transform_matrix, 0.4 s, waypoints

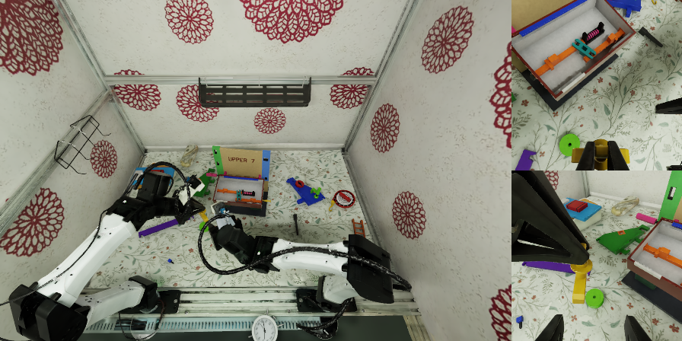R 206 71 206, 72 59 -38, 59 -80 -12, 45. L 253 130 221, 37 -63 -69, -79 -60 13, 10. Camera -130 -64 879, 64 0 -77, -1 -100 0
right matrix: 0.375 0.588 0.717 0.206 0.135 -0.799 0.585 0.071 0.917 -0.123 -0.379 0.206; gripper: 0.045
left matrix: 0.494 -0.787 0.370 0.253 -0.493 -0.604 -0.627 0.130 0.717 0.127 -0.686 0.221; gripper: 0.010

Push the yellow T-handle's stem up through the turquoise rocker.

right matrix: 0.375 0.588 0.717 0.206 0.136 -0.800 0.585 0.071 0.917 -0.122 -0.380 0.205; gripper: 0.046
left matrix: 0.450 -0.788 0.421 0.260 -0.462 -0.608 -0.645 0.122 0.764 0.096 -0.638 0.234; gripper: 0.000
